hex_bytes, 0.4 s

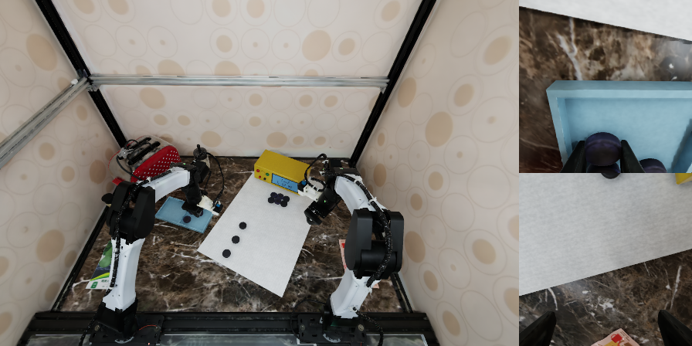R 231 738 466, -12 99 11, 69 0 72, 93. L -239 828 524, 0 100 -2, -29 -2 -96, 28. Camera 845, 1 74 67, 100 -2 0

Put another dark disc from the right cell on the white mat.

80080080080080080000082C7D96A4800800800C52
